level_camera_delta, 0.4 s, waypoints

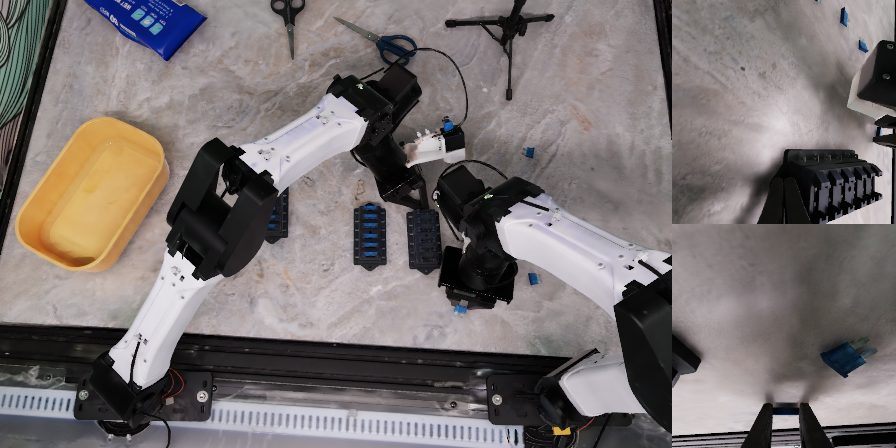R 170 829 144, -7 96 -28, 97 -1 -26, 17. L 113 826 300, 56 72 -41, 12 -56 -82, 0. Camera 845, -3 95 31, 100 3 0

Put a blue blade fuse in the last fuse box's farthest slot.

R499455501501499500487 L489524500500499508500
